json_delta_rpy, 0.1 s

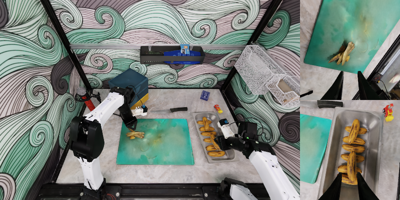R 242 -325 109, 52 12 -85, 21 -98 -1, 36. L 310 159 129, -19 -22 -96, -84 -47 27, 32. Camera -58 58 799, 65 0 -76, 0 -100 0

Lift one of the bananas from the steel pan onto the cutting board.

{"right": {"position": {"x": 4.7, "y": -1.2, "z": -7.8}, "rotation": {"roll": 0.0, "pitch": 0.2, "yaw": -0.1}, "grip": 0.45}, "left": {"position": {"x": -0.5, "y": -0.1, "z": 0.1}, "rotation": {"roll": 0.0, "pitch": 0.2, "yaw": 0.1}, "grip": 0.35}}
